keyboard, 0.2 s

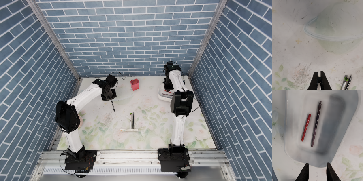R 238 751 600, 11 98 15, -3 15 -99, 29. L -220 746 514, -4 95 30, 97 -4 26, 8. Camera 882, -2 79 62, 100 3 0

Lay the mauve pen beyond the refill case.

R> d11 f6 w8 e3 L> d17 f8 s7 k2 e2 x5
